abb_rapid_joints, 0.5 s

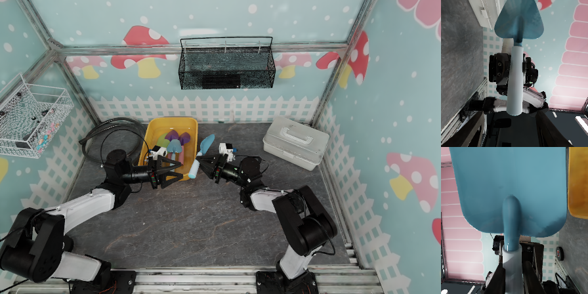R joints 27 97 41 66 -44 101, 337 -12 238, 34 93 12, -3 14 -99, 19. L joints -17 84 40 39 66 -90, 294 60 238, 13 -99 -3, 9 -2 100, 57. Camera -118 -86 887, 62 0 -78, 1 -100 0
T_ROB_R: MoveAbsJ [26.7,96.8,40.5,66.2,-43.7,101.2], vmax, fine, tool0;
T_ROB_R: g_MoveTo 19.2;
T_ROB_L: MoveAbsJ [-16.7,83.6,40.0,38.9,66.4,-90.3], vmax, fine, tool0;
T_ROB_L: g_MoveTo 56.9;

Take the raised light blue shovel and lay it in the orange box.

T_ROB_R: MoveAbsJ [27.0,96.2,40.8,69.4,-43.6,102.0], vmax, fine, tool0;
T_ROB_R: g_MoveTo 0.0;
T_ROB_L: MoveAbsJ [-16.9,81.6,40.5,40.5,67.8,-90.6], vmax, fine, tool0;
T_ROB_L: g_MoveTo 57.5;
